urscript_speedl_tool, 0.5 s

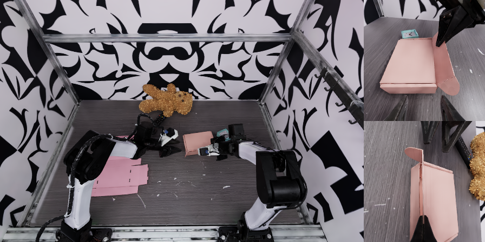R 128 802 481, -63 68 37, -14 -57 81, 1. L -9 808 497, 92 37 15, 17 -1 -99, 45. Camera 878, 1 78 63, 100 -1 0

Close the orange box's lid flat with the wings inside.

speedl(in_tool([0.000, 0.000, 0.001, 0.00, 0.00, 0.00]), a=5) # right
rq_move(255) # right
speedl(in_tool([0.012, -0.020, 0.017, 0.00, 0.00, 0.00]), a=5) # left
rq_move(135) # left
